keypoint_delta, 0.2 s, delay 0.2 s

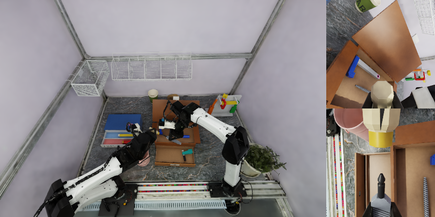R 37 722 364, -48 84 -25, 6 31 95, 20. L -64 674 381, 31 39 87, 53 -83 18, 19. Camera 888, -1 77 63, 100 1 0

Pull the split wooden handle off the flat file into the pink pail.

R500500500501506519499494481 L487504487480550486497515488
